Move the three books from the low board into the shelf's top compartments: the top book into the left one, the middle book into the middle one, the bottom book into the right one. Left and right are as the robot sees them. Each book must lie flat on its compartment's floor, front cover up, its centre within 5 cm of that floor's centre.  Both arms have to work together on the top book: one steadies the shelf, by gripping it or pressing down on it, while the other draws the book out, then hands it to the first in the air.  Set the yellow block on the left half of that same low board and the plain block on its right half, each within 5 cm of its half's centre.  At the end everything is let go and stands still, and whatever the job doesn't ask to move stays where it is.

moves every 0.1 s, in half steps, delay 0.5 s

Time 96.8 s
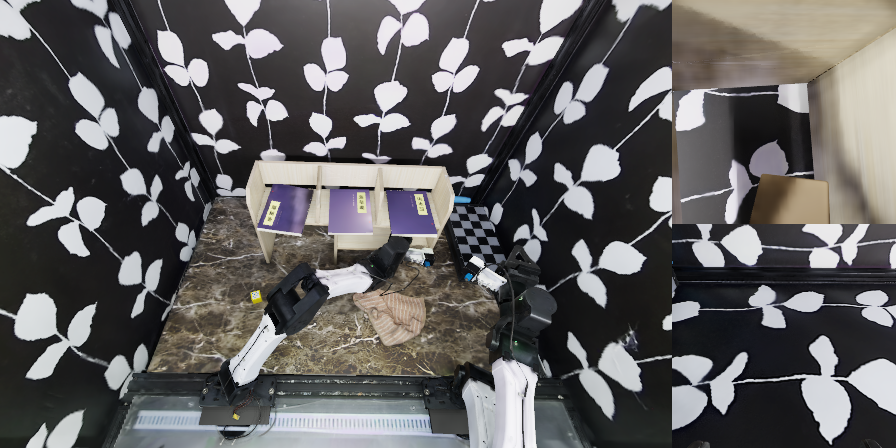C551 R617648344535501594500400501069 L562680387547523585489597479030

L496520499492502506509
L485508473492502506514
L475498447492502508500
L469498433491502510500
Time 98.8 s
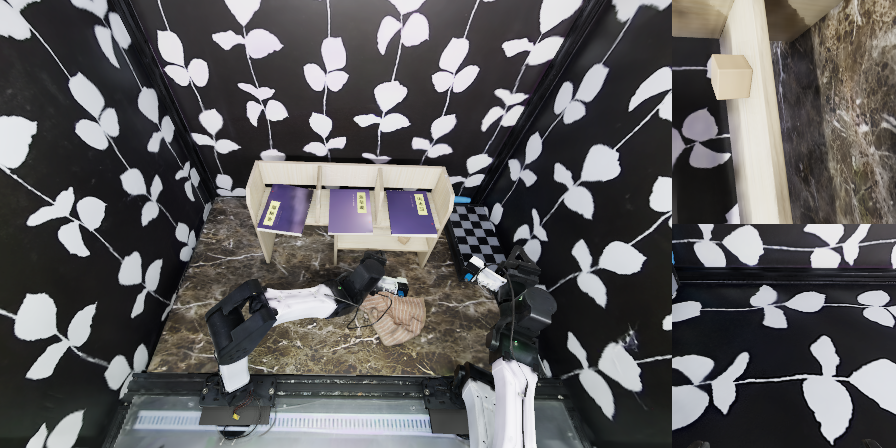C551 R617648344535501594501400501069 L536684358548546575487588455078

L412516457466504487500
L433512463474504491500
L438510462472506490500
L433518459470506490500
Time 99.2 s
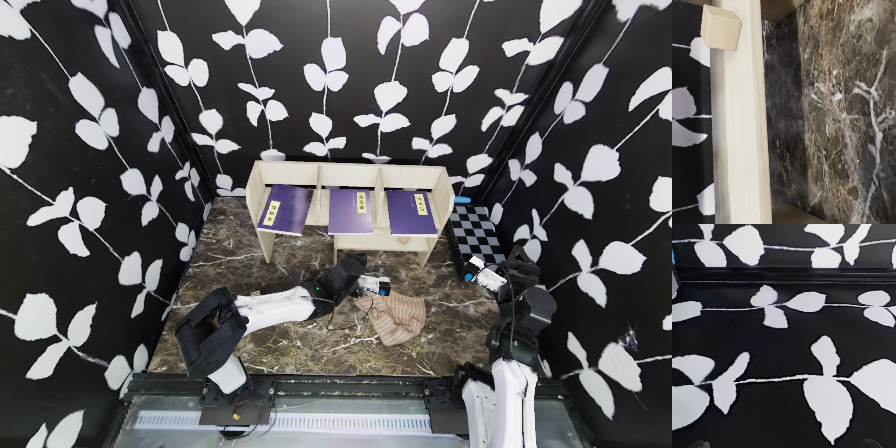C551 R617648344535501594501400501069 L524683355551550570494583445078

L412526457463504490500
L433522459471506492500
L438522456471508494500
L434528453468510495500
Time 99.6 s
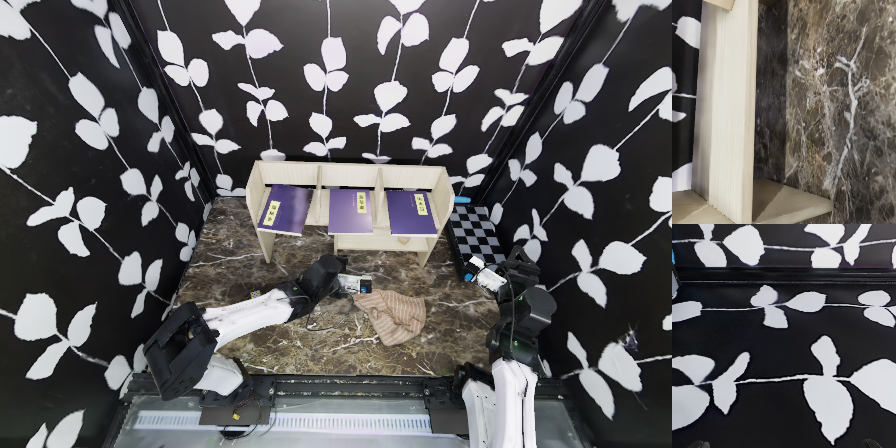C551 R617648344535501594501400501069 L513683352553554565500577436078

L416530452464508494500
L436524455470508496500
L441520452470510496500
L438518454468512495500
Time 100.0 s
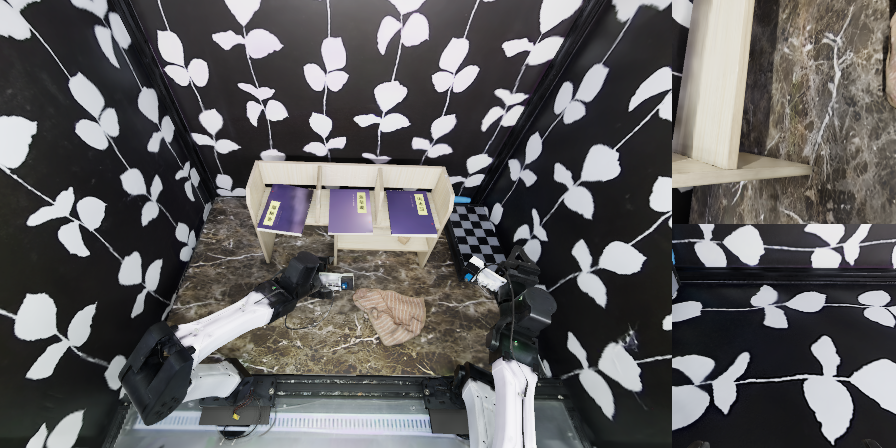C551 R617648344535501594501400501069 L501683350555558560506569428078

L421510457467508493500
L446500462477510494500
L456504457477514494500
L453514454472514494500
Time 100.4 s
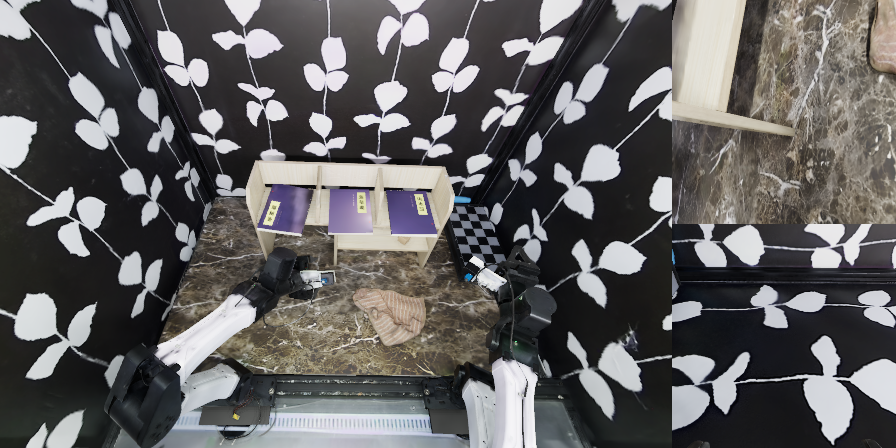C551 R617648344535501594501400501069 L488684348555563555511559420078

L433524457465508492500
L449522459471510494500
L455520454471512494500
L451516453471512492500
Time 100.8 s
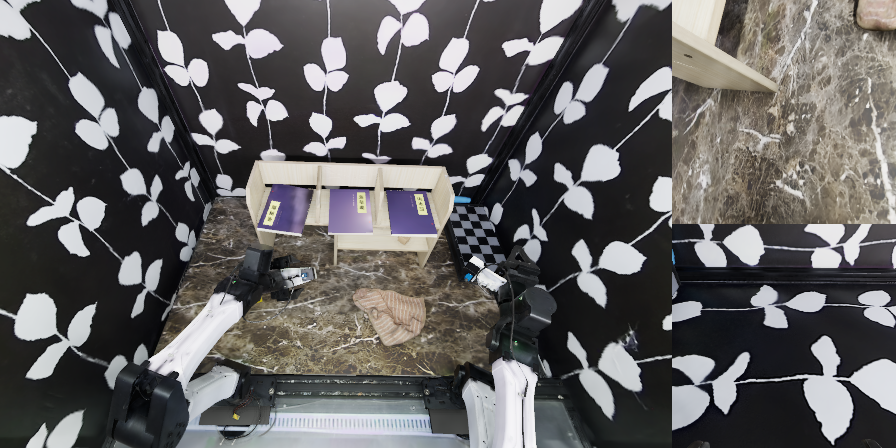C551 R617648344535501594501400501069 L476685347555568548515549414078

L435512457469508491500
L450510457474508491500
L455512452473510493500
L453512452472508494500
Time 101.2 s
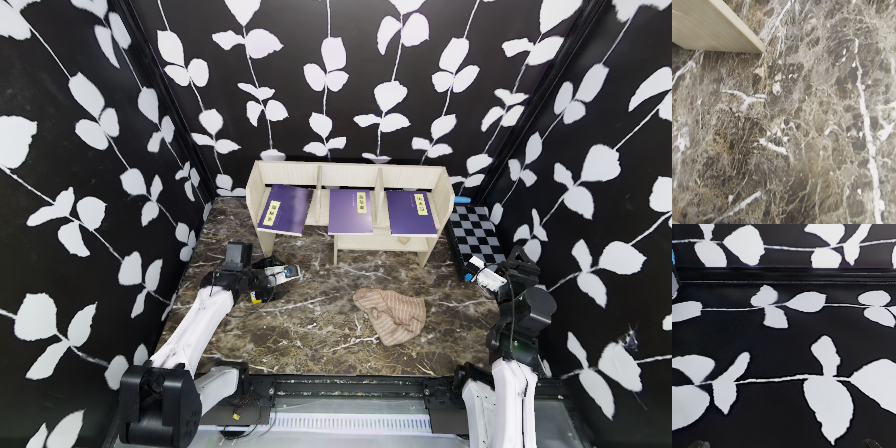C551 R617648344535501594501400501069 L464689346553574541519536409078

L438512456472504494500
L453510458476506496500
L458512455475506493500
L460512456474504495500
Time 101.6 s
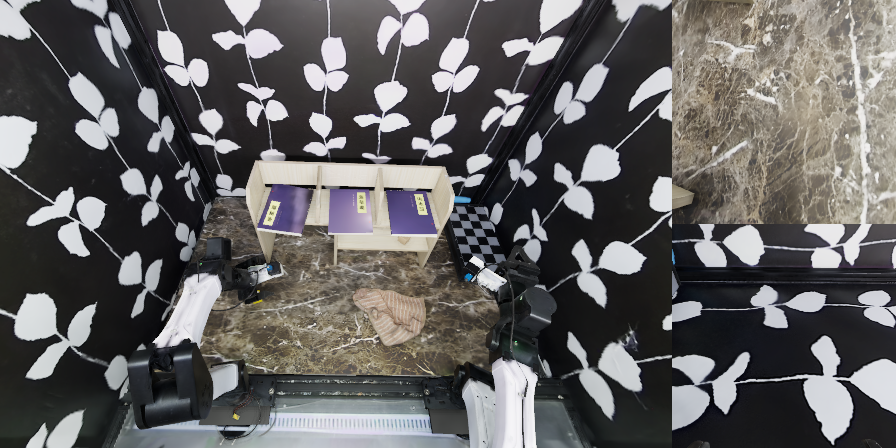C551 R617648344535501594501400501069 L451691345552578534522526406078

L457512459474502495500
L463510461477502494500
L482506462479504492500
L493510465481504493500
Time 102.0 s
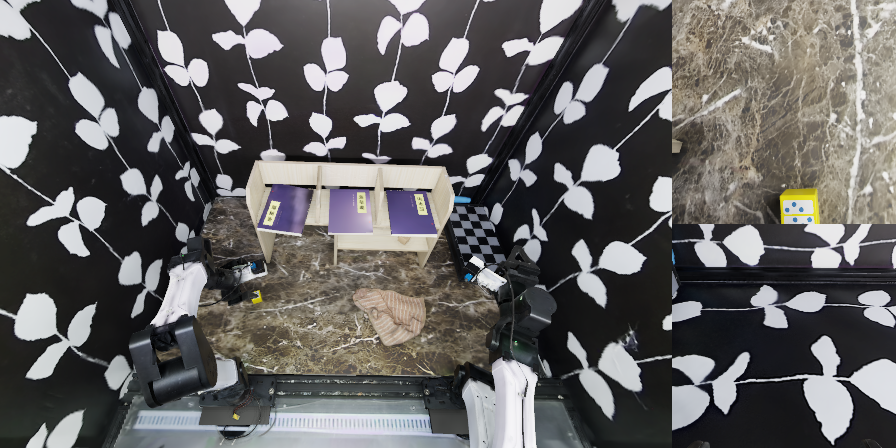C551 R617648344535501594501400501069 L440693344550582528525517405078

L503512468484504491500
L507514469486502492500
L506512471486500492500
L506512472488500492500
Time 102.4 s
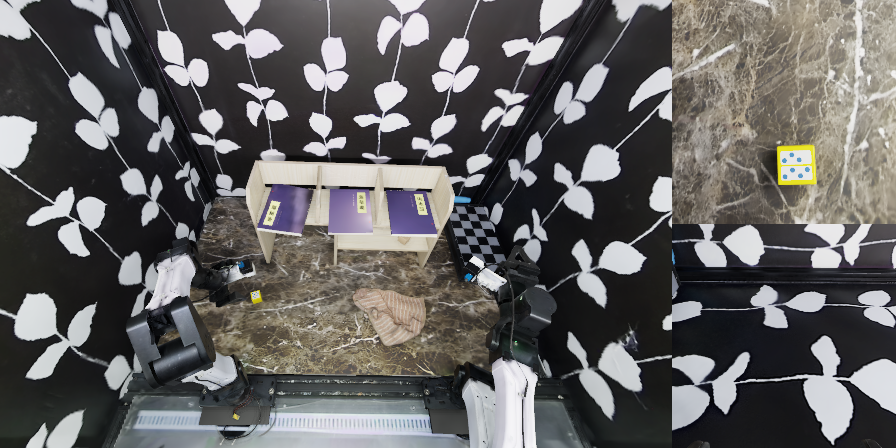C551 R617648344535501594501400501069 L430695343548585523529509405078

L505514474488500490500
L504514476488500490500
L508512477490500491500
L513506477492502492500
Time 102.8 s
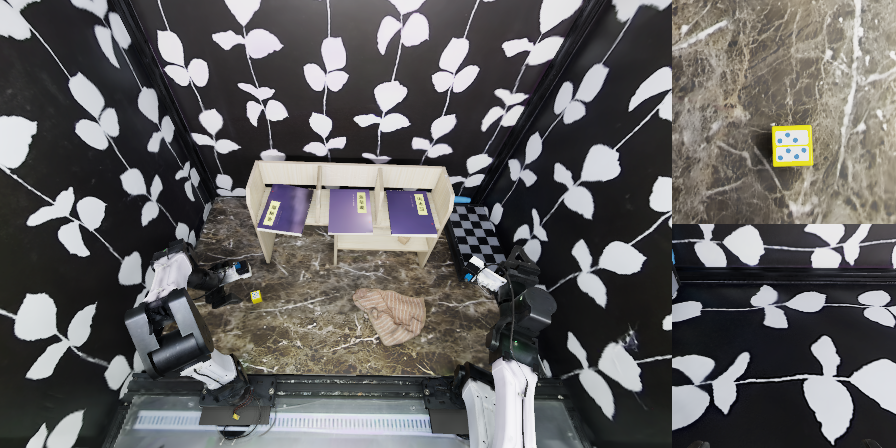C551 R617648344535501594501400501069 L428698342548586520529506404078

L515500477492502492500
L515500475492502490500
L517500476492502490500
L517500476492502490500
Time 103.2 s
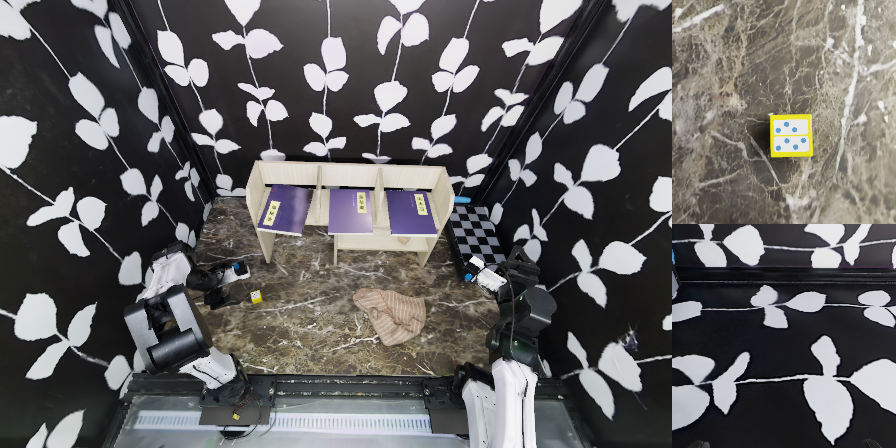C551 R617648344535501594501400501069 L427700342548586518530503405078

L517500476492502490500
L517500476492502490500
L517500476492502490500
L517500476492502490500
L517500476492502490500
L517500476492502490500
L518498478492502492500
L516498486496502493500
L513496489498502493500
L513496491498502493500
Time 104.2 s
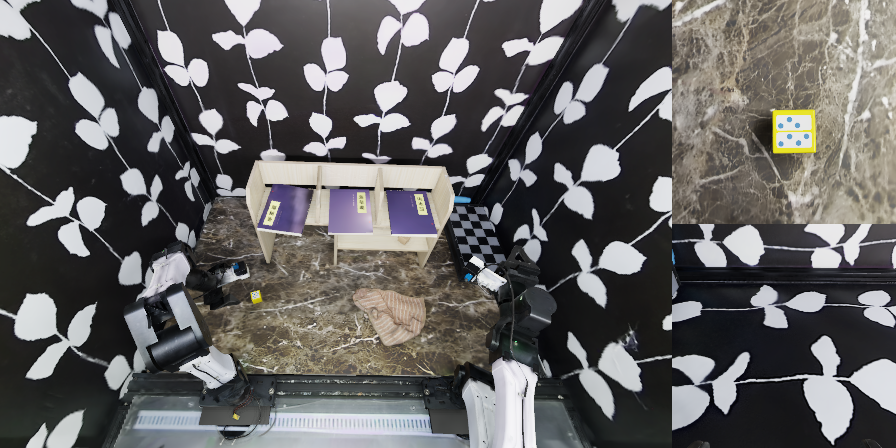C551 R617648344535501594501400501069 L426700342547586518531503405078

L513496491498502493500
L512496493498502493500
L510496492498500493500
L510496494
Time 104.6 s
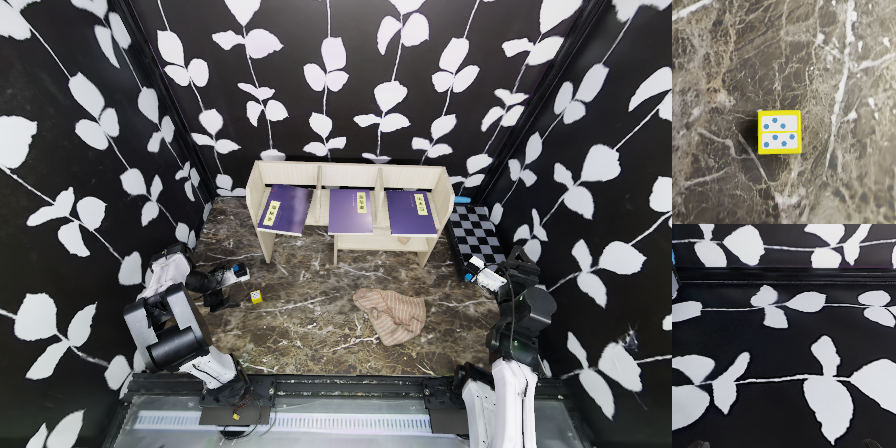C551 R617648344535501594501400501069 L427701340548586516530501405078

L510496494
L510496494
L510496494
L510496494
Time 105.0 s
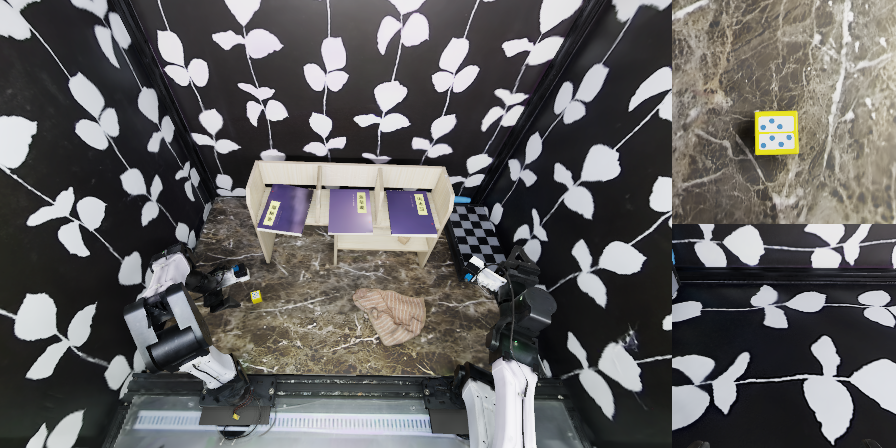C551 R617648344535501594501400501069 L427701340549586515530500405078

L510496494
L510496494
L507498496
L505500497
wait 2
L518518503499500498500
L532536505495498495500
L533546515497496497507
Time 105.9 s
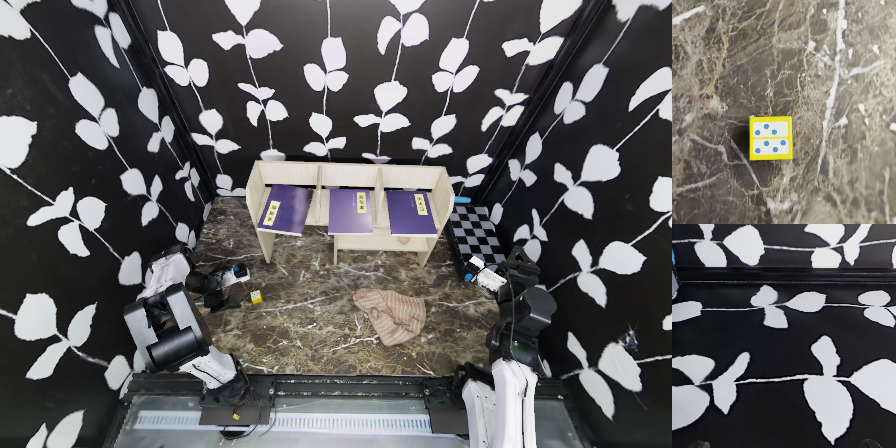C551 R617648344535501594501400501069 L428700339551585515530499405078

L527544530502494499507
L520542539508492502500
L518544540510492503500
L521548537507494504500
L521550537507494504500
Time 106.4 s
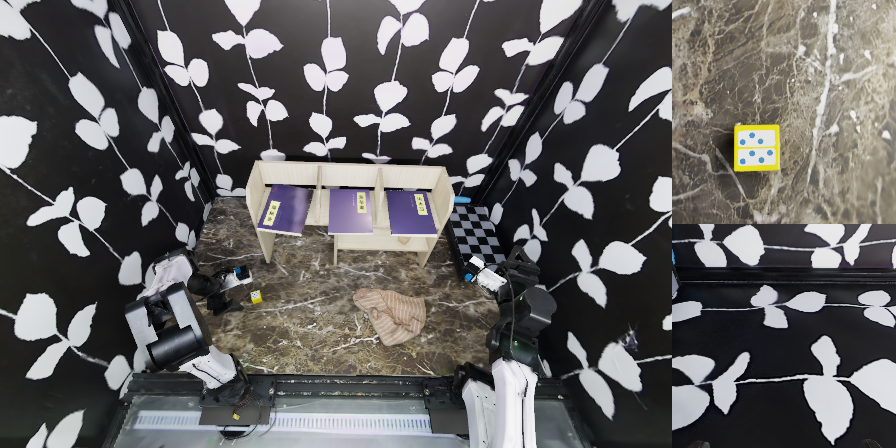C551 R617648344535501594501400501069 L432704337553584511529494405080

L514536533509496505500
L506524531509496505500
L498508529509496505476
L497504524507496504476
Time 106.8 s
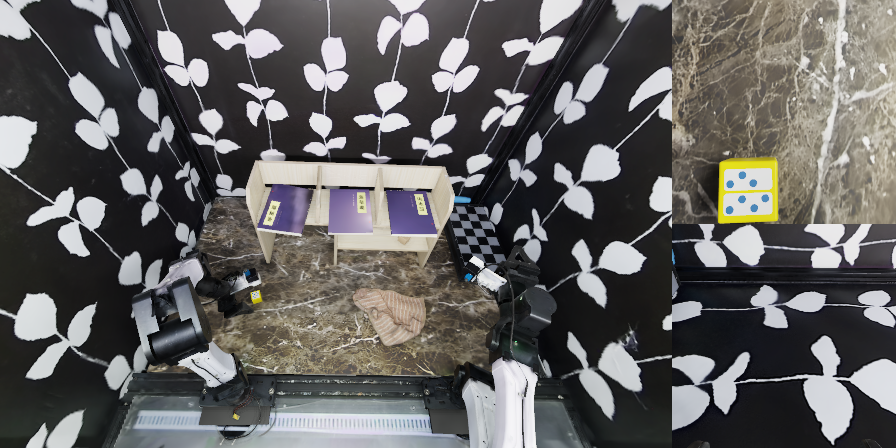C551 R617648344535501594501400501069 L436712340554584512531493405084

L497502518505498504462
L498502516505498504475
L498502516505498504463
L498500514505498504476
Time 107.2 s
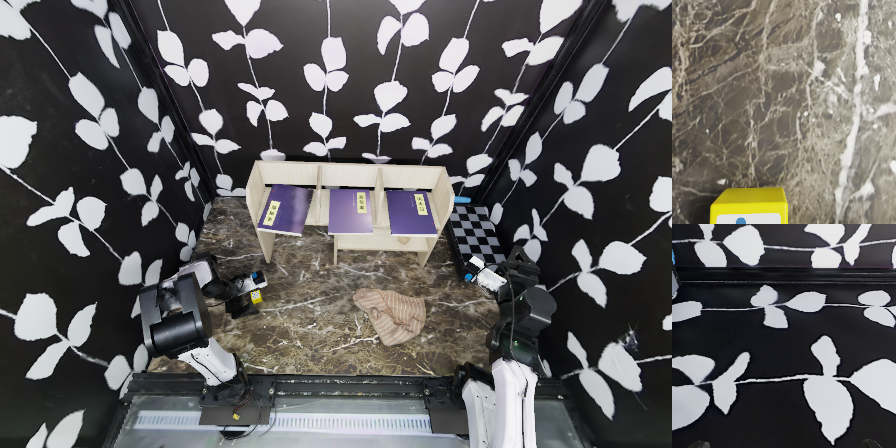C551 R617648344535501594501400501069 L438716342553584513532495405074

L489474516507498504471
L483446518509498507471
L482416514511500505471
L482392512513500506490
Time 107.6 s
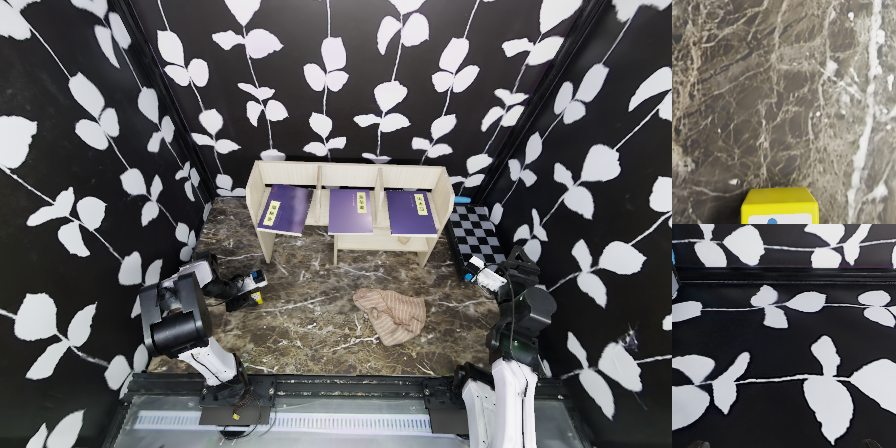C551 R617648344535501594501400501069 L437716343552584514532496405030

L516406494515506500490
L551428481515514492490
L553458479509514490490
L565464497522514489490
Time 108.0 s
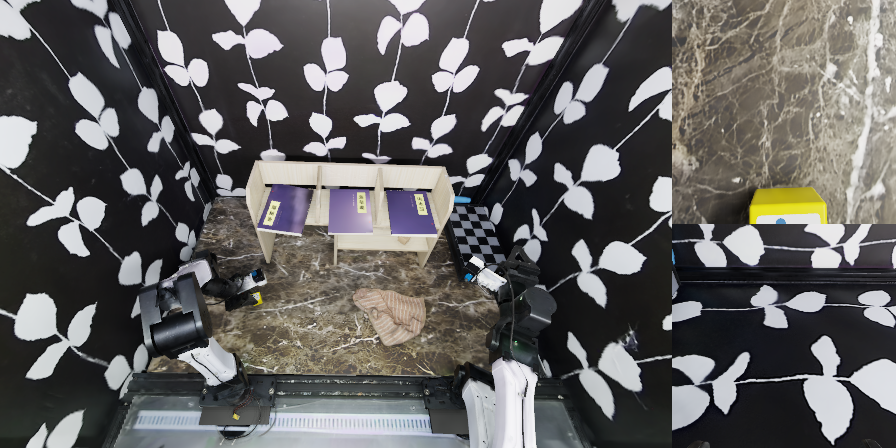C551 R617648344535501594501400501069 L436712344552584515533497406030

L570464515536512491490
L557466520537508494490
L558458529543506493490
L565458535548506492490
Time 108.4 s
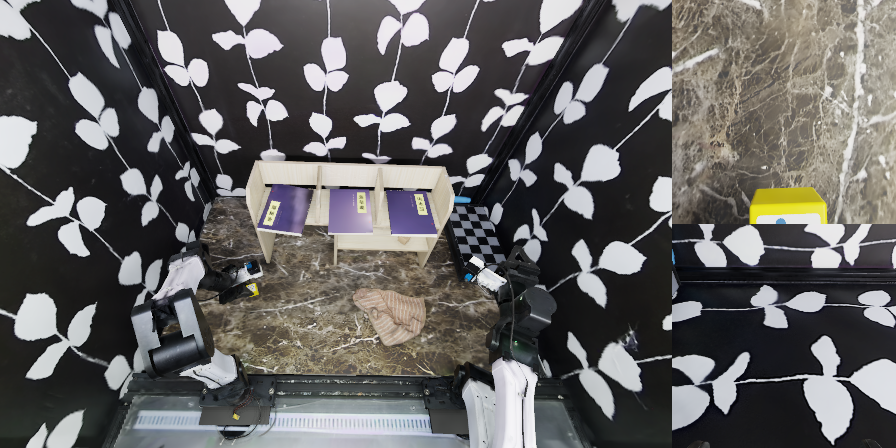C551 R617648344535501594501400501069 L439700343553582519530503405030

L562464530541506493490
L568458533549506495490
L567454541554502498490
L578452542561502498490
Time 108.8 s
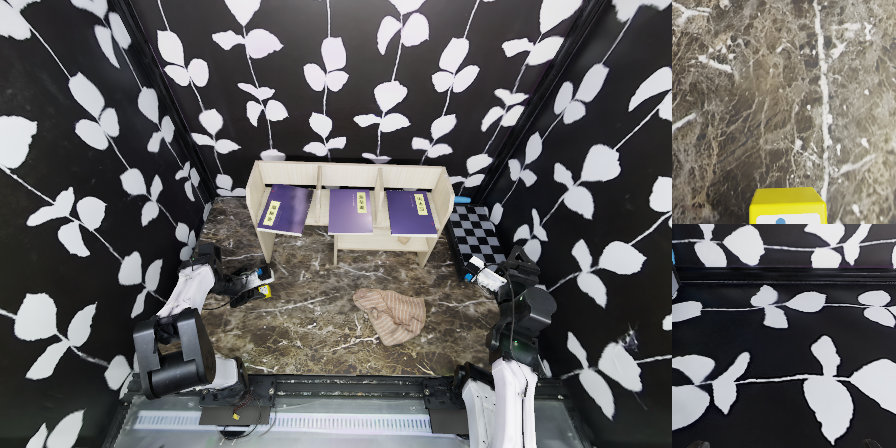C551 R617648344535501594501400501070 L449697341558578525523513404030

L582444548565502499490
L552450554552494498490
L550446559554490498490
L554444559560490500490
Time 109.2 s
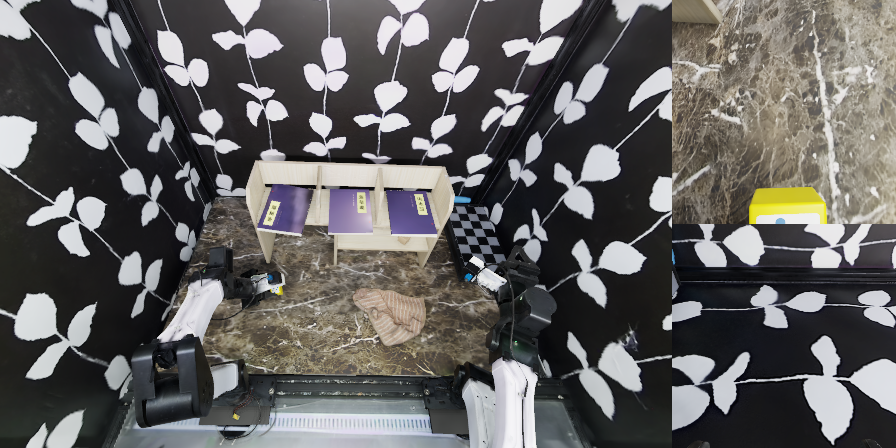C551 R617648344535501594501400501070 L460695341562571533517529406030

L572446555567492504490
L578442557569490505490
L573434566573486506490
L570428571577482507490
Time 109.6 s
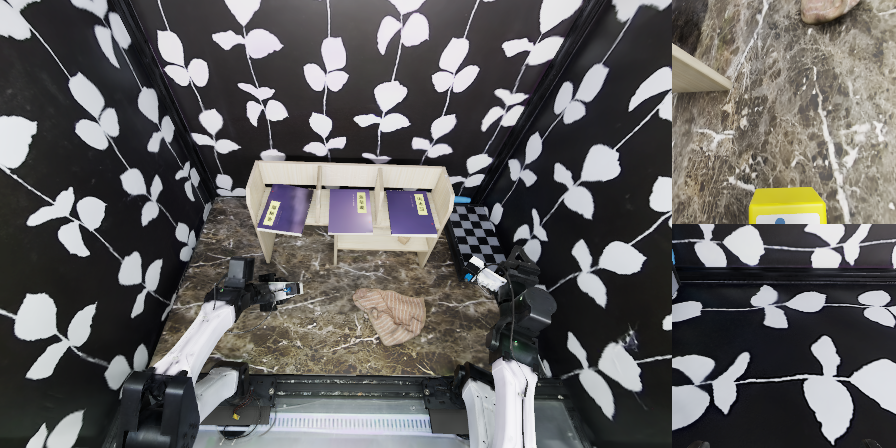C551 R617648344535501594501400501070 L472693342564564543512547412030

L567420573579480505490
L570412571582478504490
L570398571583478500490
L570386569582476498490
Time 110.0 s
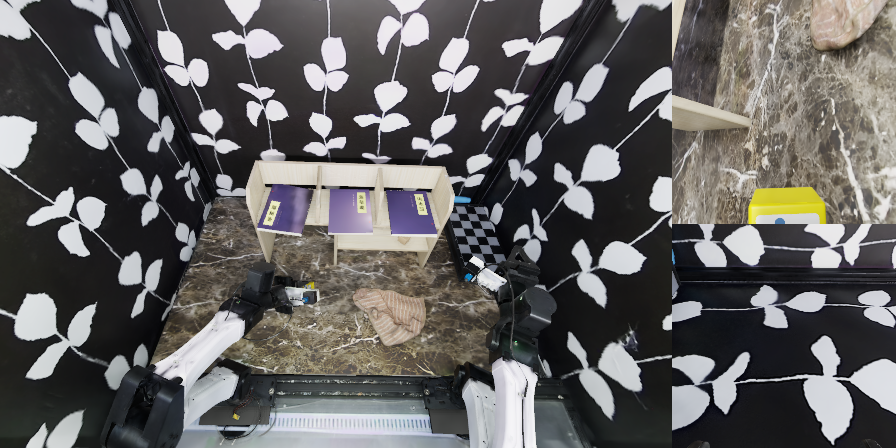C551 R617648344535501594501400501070 L485694342564557551502565424030

L551384564569476492490
L553380562567478490490
L552386558563478488490
L548400551557480491490
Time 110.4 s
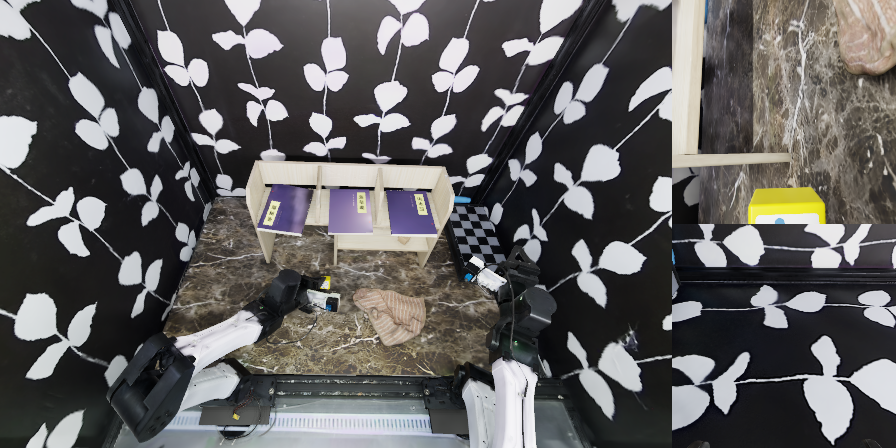C551 R617648344535501594501400501070 L498694346559549564492582444030

L542410545545484488490
L531410546540484484490
L527412545534486480490
L525420536528488481490
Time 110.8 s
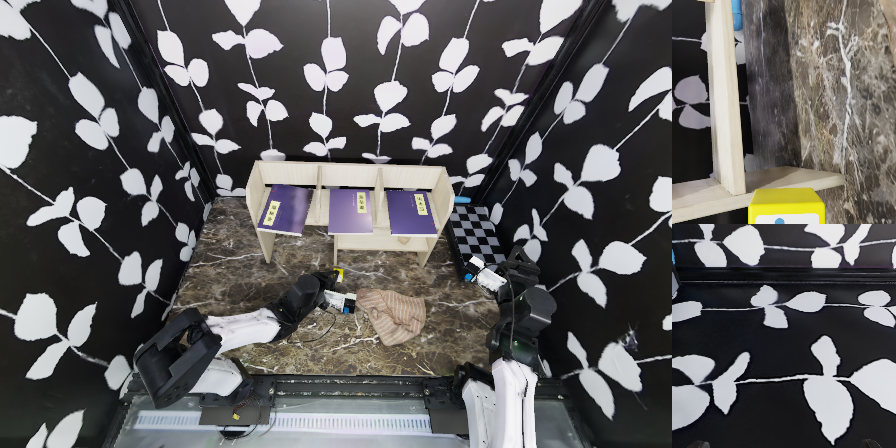C551 R617648344535501594501400501070 L507690352554537575487592464030

L523426529526490480490
L524426527524490480490
L524430525524492480490
L524430525522492481490
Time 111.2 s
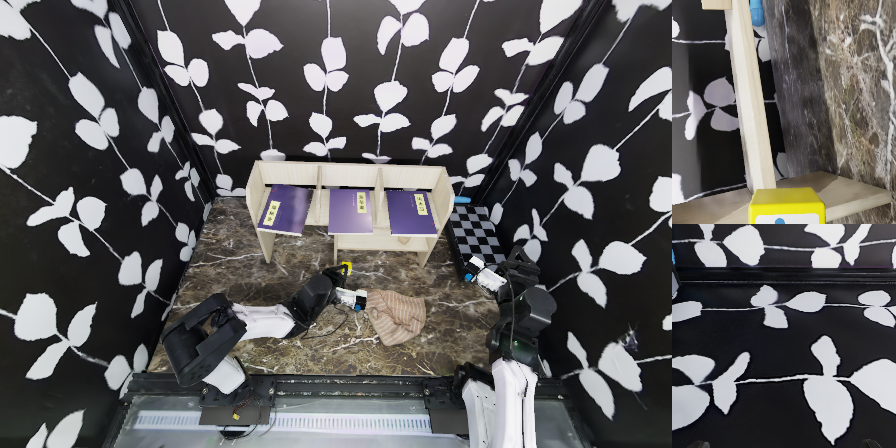C551 R617648344535501594501400501070 L512689356551531580483595474030

L521430522522492479490
L516430519520492479490
L512432516520492479490
L509432513518492480490
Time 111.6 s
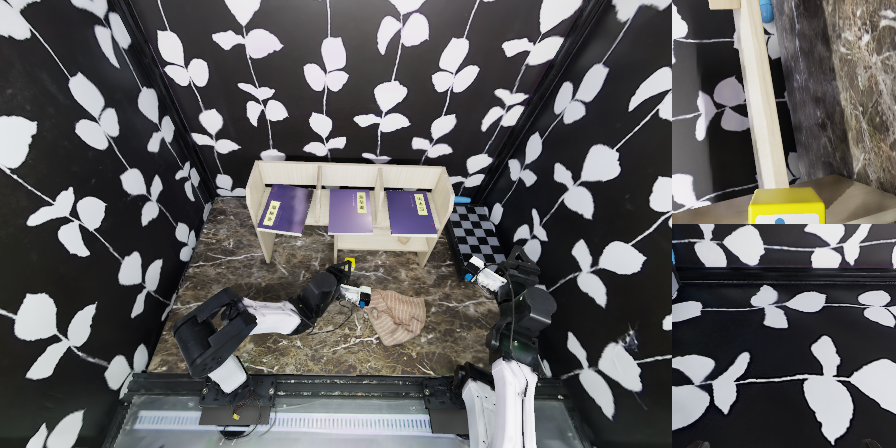C551 R617648344535501594501400501070 L515689359550529582482596477030

L509432513518492478490
L509432513518492480490
L509432513518492480490
L509432513518492480490
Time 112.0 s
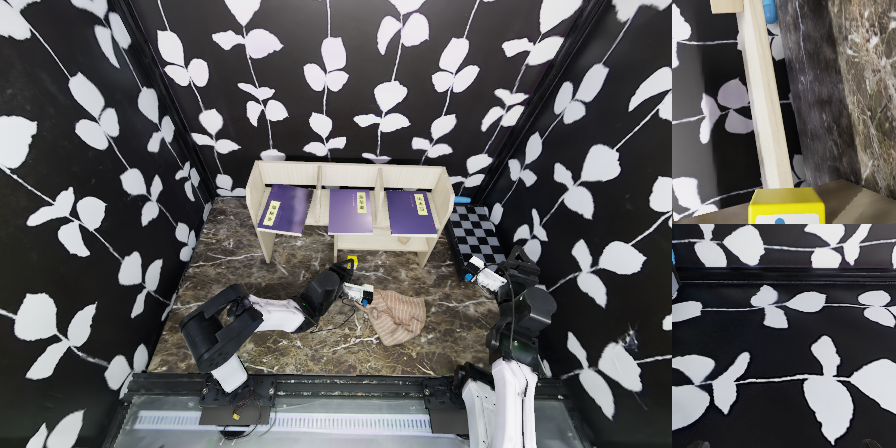C551 R617648344535501594501400501070 L516688360550528582482596479030

L509432513517492478490
L509432513517492478490
L509438511516494480490
L506446510514494481490
L506448508513494483490
L506448508513494483490
L506450508513494483490
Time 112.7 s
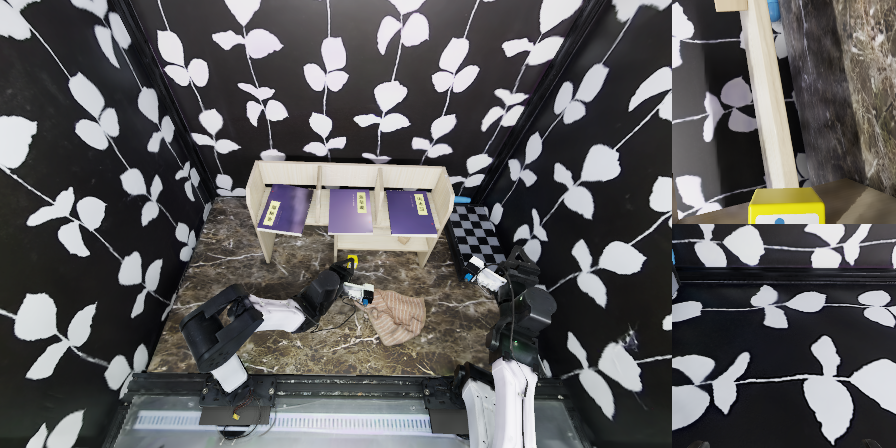C551 R617648344535501594501400501070 L516687360550526583483597481029

L506450508513496483490
L506450510513496483490
L506450508513496483490
L506450508513496483490
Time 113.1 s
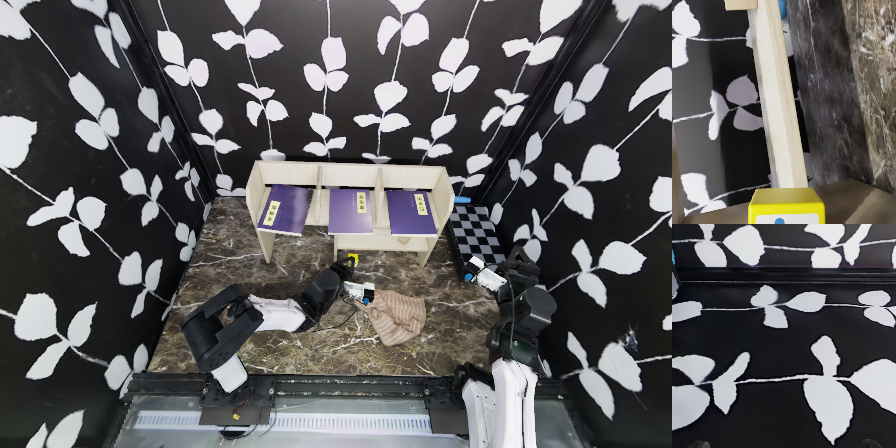C551 R617648344535501594501400501070 L516686361549525583483597481029

L506450508513496483490
L506450508513496483490
L506450508513496483490
L506454508511496484490
L505464505508496486490
L501476504505498491490
L499486502504498493490
L499488502502498494490
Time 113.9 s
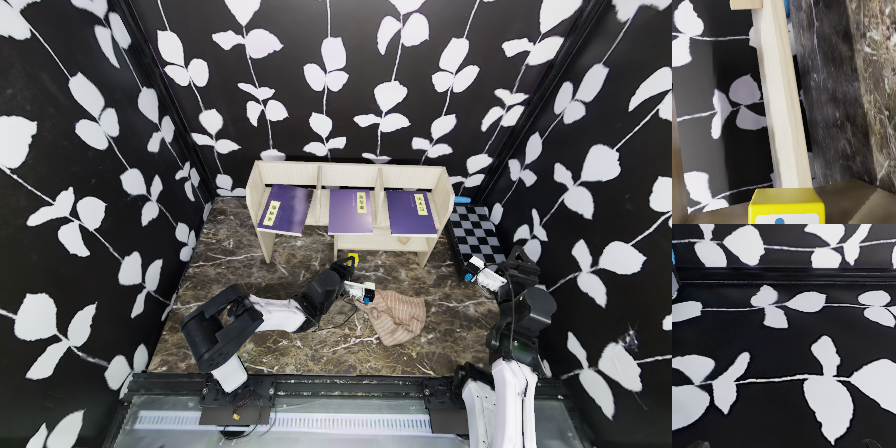C551 R617648344535501594501400501070 L517684361549523584485597483029

L499488502502498494490
L500492500
L500492500
L503496528
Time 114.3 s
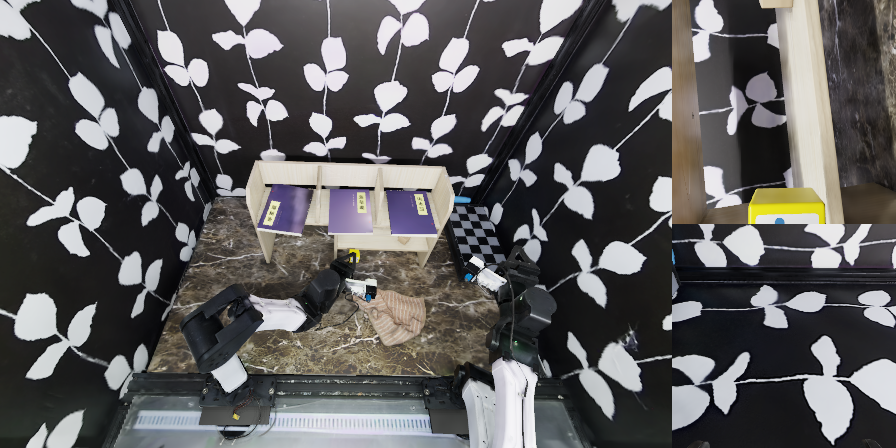C551 R617648344535501594501400501070 L517681362549518585488598485029

L505500555499500498490
L513506572496502499490
L512510578
L517514567493504502490
L521518560493506504490
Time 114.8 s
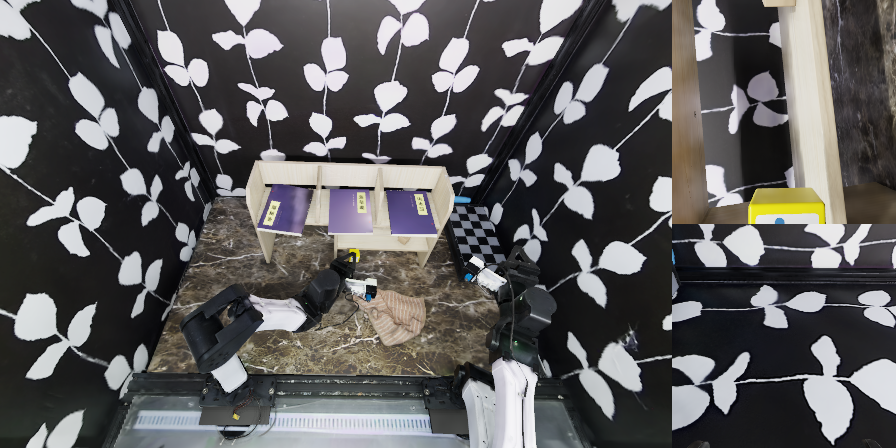C551 R617648344535501594501400501070 L518681362549518585489598486029

L519518553490504506490
L515520550488504507490
L512522545485504508490
L511528544485504508490
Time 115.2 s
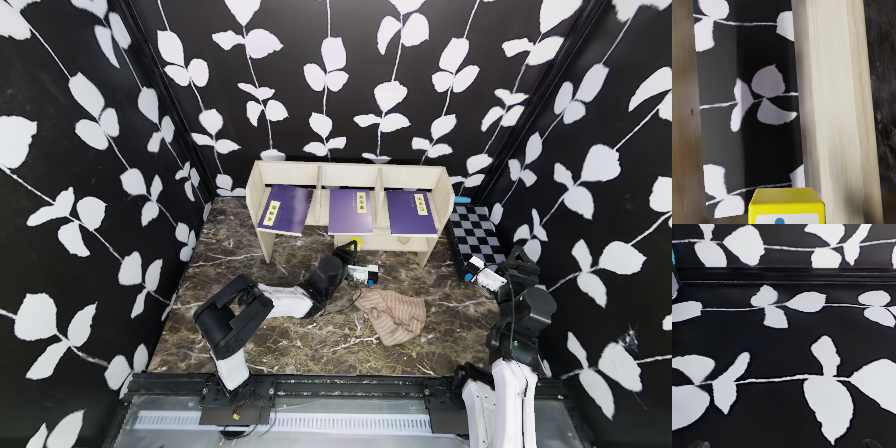C551 R617648344535501594501400501070 L520680375548516586491599486029

L506536531481502509490
L503546519476502510490
L500550508474502511490
L498550506474502511490
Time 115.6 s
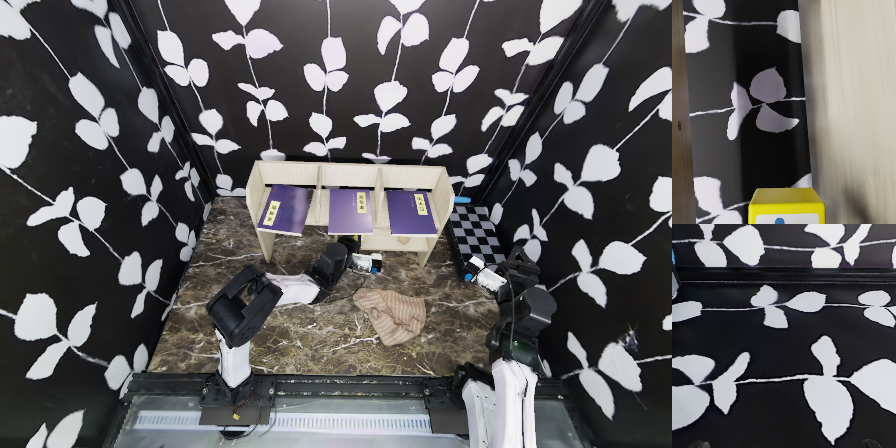C551 R617648344535501594501400501070 L523679383548519586491598484029

L495550505476500510490
L493550502476500510490
L493542502481500507514
L493532502486500505500
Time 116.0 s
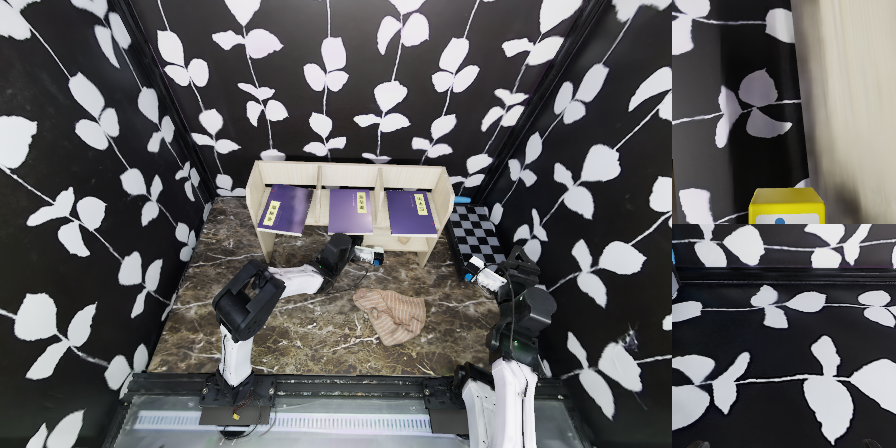C551 R617648344535501594501400501070 L525681387548525584487597478029

L487520488489500503515
L481514472491500502500
L469508446489500503500
L457506422486498505500
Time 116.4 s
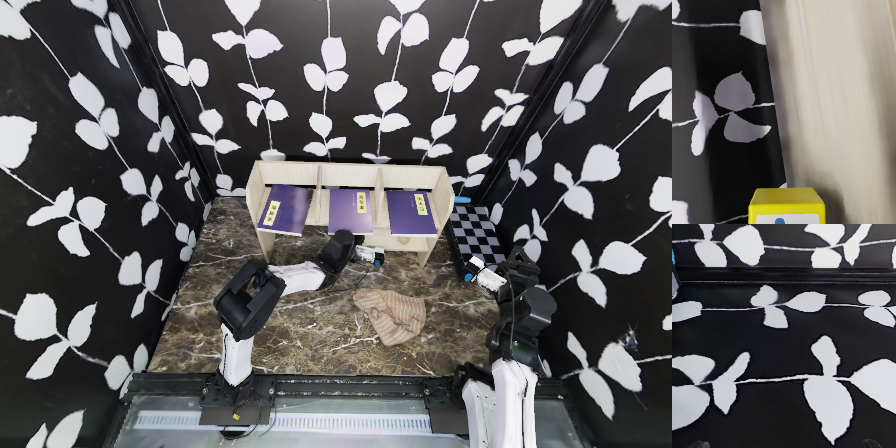C551 R617648344535501594501400501070 L525685388546534582482594471029

L457502422486498506500
L458498418491498504500
L454496419
L448500419496496499500
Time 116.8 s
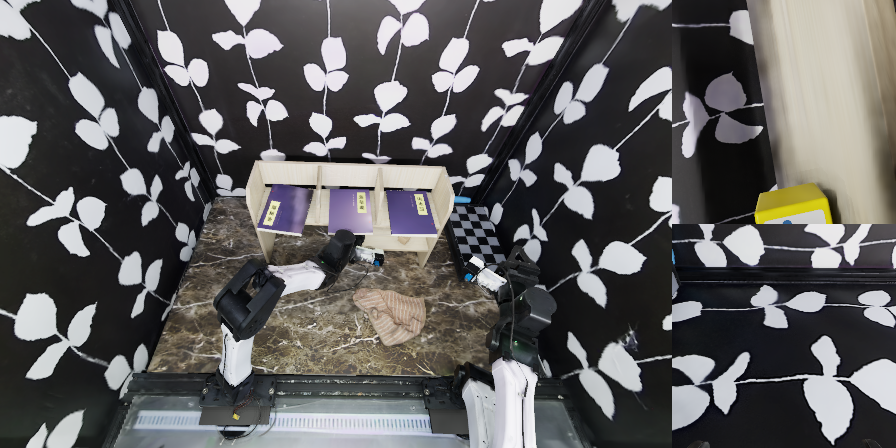C551 R617648344535501594501400501070 L523685386546535581481594470044

L445498422496496499513
L442498426496496499513
L440500432496496499508
L452504447496496501500
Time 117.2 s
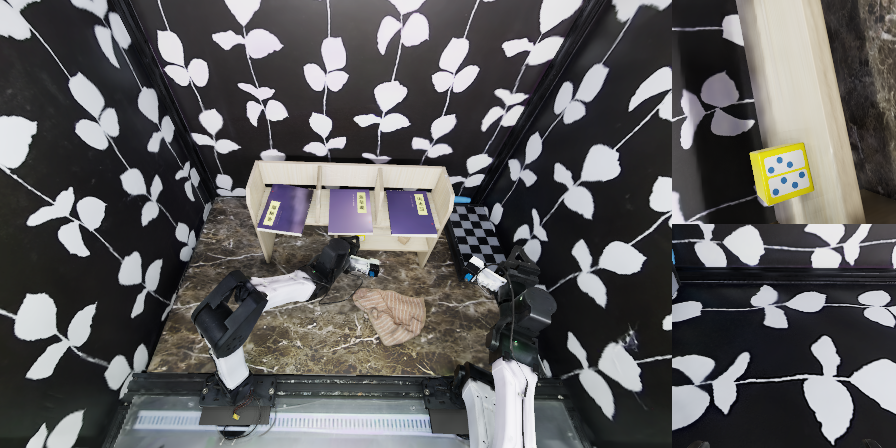C551 R617648344535501594501400501070 L518684373546539580479592467044

L457508459494498500523
L460510466493498502523
L460512466493498502513
L463510469493498502500
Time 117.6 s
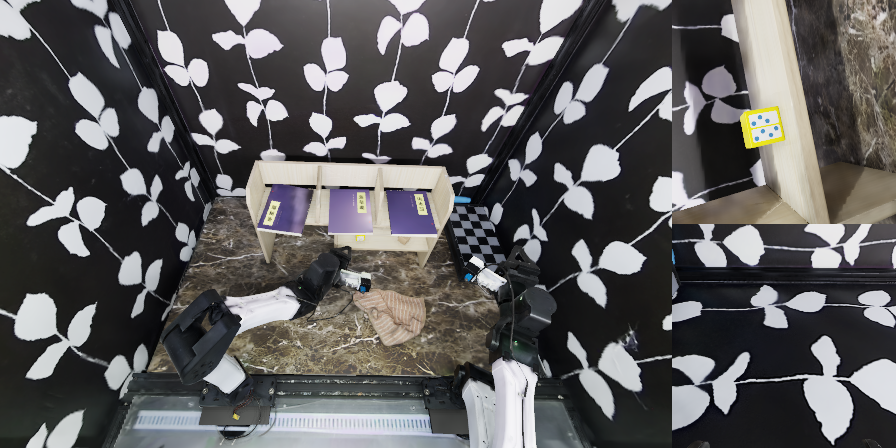C551 R617648344535501594501400501070 L510681362546538580479593468056

L468512474493498502500
L471516477493498502500
L475518479493498502500
L475518479493498502500
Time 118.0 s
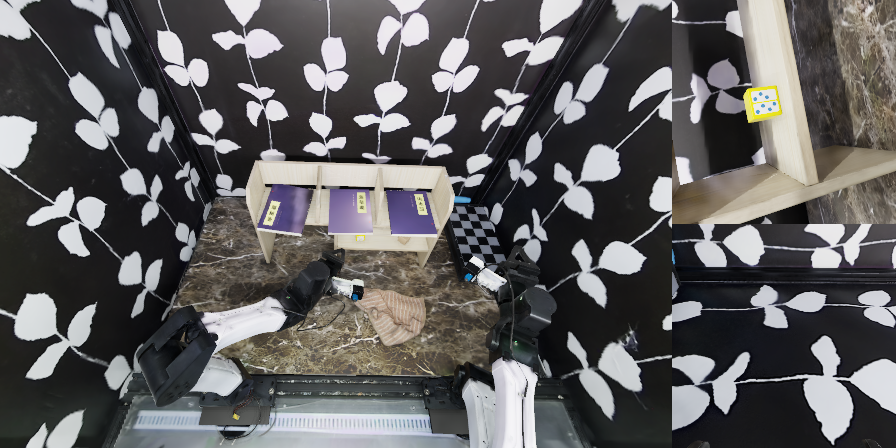C551 R617648344535501594501400501070 L505679356546537580480593469079

L474516480493498502500
L476514483493498502500
L479518486493498502500
L485520487493498502500
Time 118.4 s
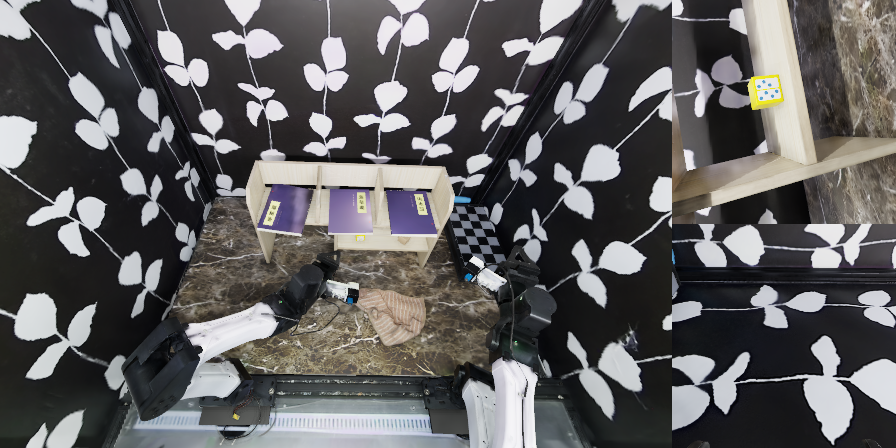C551 R617648344535501594501400501070 L503678354546537581480593469079

L486524490491500502500
L488522490493500502500
L488520490493498502500
L488518490493498502500
